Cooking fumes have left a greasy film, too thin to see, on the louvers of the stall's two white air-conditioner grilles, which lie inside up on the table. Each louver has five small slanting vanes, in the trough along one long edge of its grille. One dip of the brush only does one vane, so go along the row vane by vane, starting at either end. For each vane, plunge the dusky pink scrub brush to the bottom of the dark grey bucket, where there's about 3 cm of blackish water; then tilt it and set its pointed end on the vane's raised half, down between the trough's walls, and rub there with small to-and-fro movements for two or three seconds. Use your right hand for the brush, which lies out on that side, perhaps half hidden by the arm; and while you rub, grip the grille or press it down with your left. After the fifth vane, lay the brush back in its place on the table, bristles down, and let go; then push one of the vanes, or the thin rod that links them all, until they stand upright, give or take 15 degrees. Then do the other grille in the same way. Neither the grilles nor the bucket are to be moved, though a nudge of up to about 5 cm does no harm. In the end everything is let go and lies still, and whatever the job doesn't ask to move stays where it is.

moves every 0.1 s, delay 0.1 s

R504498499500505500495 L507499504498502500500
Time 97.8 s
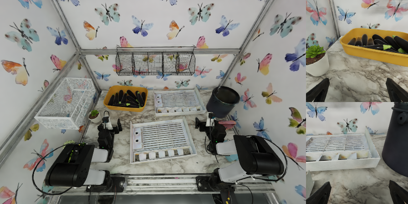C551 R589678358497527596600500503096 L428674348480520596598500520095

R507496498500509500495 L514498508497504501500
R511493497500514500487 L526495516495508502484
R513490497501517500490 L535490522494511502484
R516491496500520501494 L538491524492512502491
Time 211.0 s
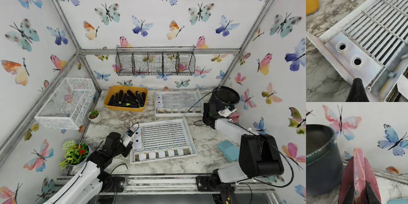C551 R623659350590532531534496406017 L467683313544571555578499438000

R500454500500495500490 L497510501
R500453500500495500490 L496510499498498502500
R499455499498494500490 L495509498497498503500
R499450498498492501490 L495509497497498503500
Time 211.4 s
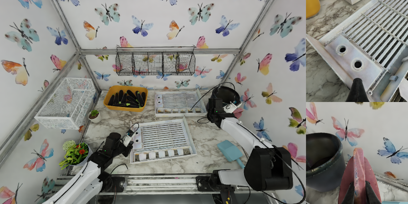C551 R622647350586535536541494409017 L468684314545569556578500438000

R500454499501494500490 L494509497497498503500
R501452502501492501490 L494509497497498503500
R501453507498490503490 L495509497497498503500
R501452510498488504490 L496509496497498503500
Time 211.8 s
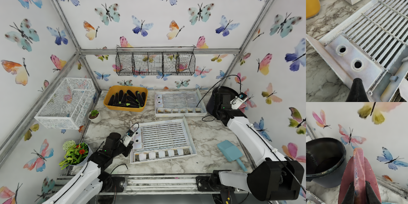C551 R622636349582540542548492413017 L468684314545569556578500438000

R503453520498484505490 L495509496497498503500
R505461528496480507490 L495508496497498503500
R507472539494477508490 L495508496496499503500
R506483549494474508490 L495508496496499503500
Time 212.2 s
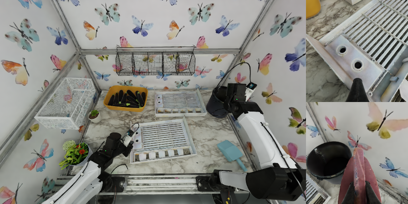C551 R625622354571549551562492422017 L468684315544569557579500438000

R504493554493472509490 L495508496497499503500
R502496556494471509490 L496508495497499503500
R501492555497472509490 L496508495497499503500
R500489550500475508490 L495508495496499503500
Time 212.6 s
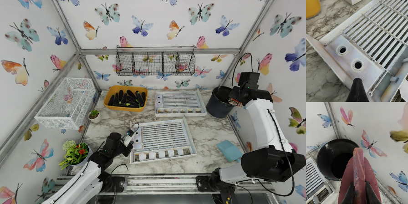C551 R629624368551564558579491439017 L468684315544569557579500438000

R498487543501478506490 L495508496496499503500
R498487536502481505490 L495508496497499502500
R498487531503484504490 L496508495497500502500
R499488527504487503490 L496508495496500502500
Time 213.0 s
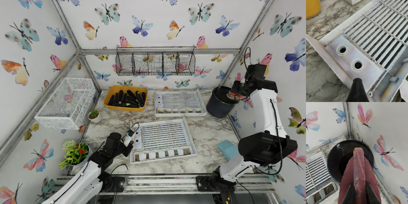C551 R630623376537570561588495452017 L468684315544569557579500438000

R499488525504489502490 L496508495496500503500
R499488523505490501490 L496508495496499502500
R500487522505491500490 L496508495496499502500
R501488520506493500490 L496508495496500502500
